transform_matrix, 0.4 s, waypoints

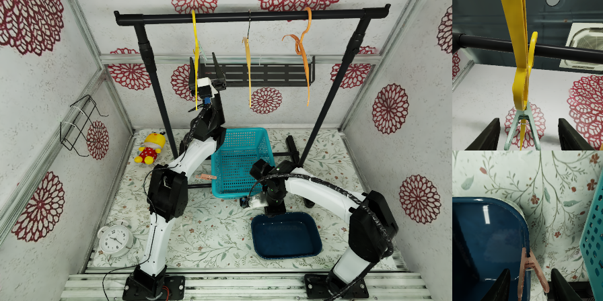R 237 -102 111, 3 -1 -100, 100 6 3, 44. L 480 125 567, 43 18 88, 6 -98 17, 59. Camera -126 64 895, 64 0 -77, -1 -100 0
right matrix: -0.063 0.998 0.027 0.237 0.998 0.063 -0.010 -0.102 -0.012 0.026 -1.000 0.111; gripper: 0.044
left matrix: -0.899 0.062 0.434 0.480 0.019 -0.983 0.180 0.125 0.438 0.170 0.883 0.567; gripper: 0.059

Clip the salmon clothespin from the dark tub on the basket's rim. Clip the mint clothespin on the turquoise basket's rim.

right matrix: -0.063 0.998 0.027 0.238 0.998 0.063 -0.010 -0.102 -0.012 0.026 -1.000 0.111
left matrix: -0.893 0.070 0.445 0.489 0.008 -0.985 0.171 0.127 0.450 0.156 0.879 0.562; gripper: 0.061
